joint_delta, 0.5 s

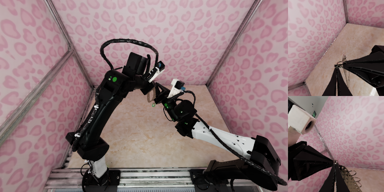R joints 46 83 57 45 16 24, 356 -7 402, 83 46 30, 55 -69 -46, 2. L joints -38 106 140 -70 0 25, 366 24 412, 64 -47 -61, -75 -57 -34, 2. Camera -49 60 800, 64 0 -77, -1 -100 -1

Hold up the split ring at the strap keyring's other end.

R495503501501497575498 L498500502496500499498
